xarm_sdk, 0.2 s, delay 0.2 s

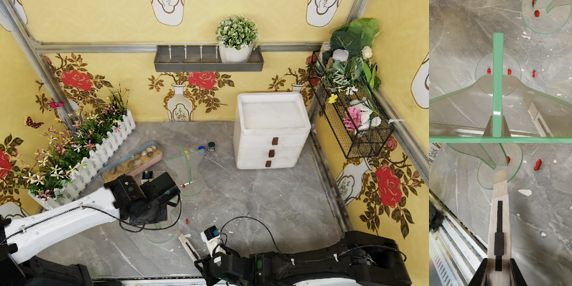R 78 -38 64, 35 67 -65, 50 -72 -48, 25. L 194 107 160, 30 4 -95, 11 -99 -1, 5. Camera -138 -71 894, 64 -2 -76, -2 -100 1
right.set_servo_cartesian([77.7, -38.3, 63.7, -143.8, -36.1, 11.5])
right.set_gripper_position(225)
left.set_servo_cartesian([194.4, 106.6, 159.9, -179.5, -17.9, 5.9])
left.set_gripper_position(42)

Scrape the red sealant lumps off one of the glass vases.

right.set_servo_cartesian([75.4, -42.4, 60.0, -143.7, -36.5, 11.6])
right.set_gripper_position(0)
left.set_servo_cartesian([194.3, 105.6, 157.9, -179.5, -17.4, 5.9])
left.set_gripper_position(0)
